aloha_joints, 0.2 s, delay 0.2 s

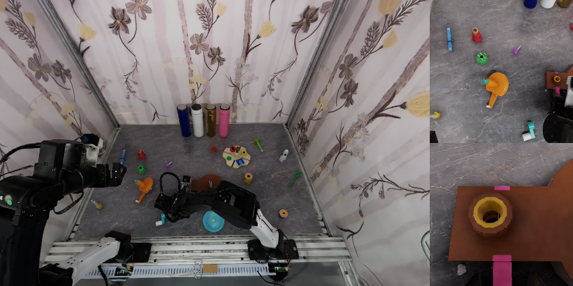R joints 71 123 79 -33 43 72, 244 60 21, 70 -8 -71, -11 -99 1, 37. L joints -13 56 99 -91 -4 -10, 176 279 367, 67 -6 -74, -4 -100 4, 101. Camera -141 -59 877, 64 -1 -77, -2 -100 0
[-0.223, 0.984, 1.729, -1.588, -0.077, -0.180, 1.00, 1.241, 2.141, 1.375, -0.581, 0.757, 1.254, 0.37]

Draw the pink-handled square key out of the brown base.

[-0.223, 0.984, 1.729, -1.588, -0.077, -0.180, 1.00, 1.241, 2.142, 1.384, -0.582, 0.758, 1.262, 0.36]
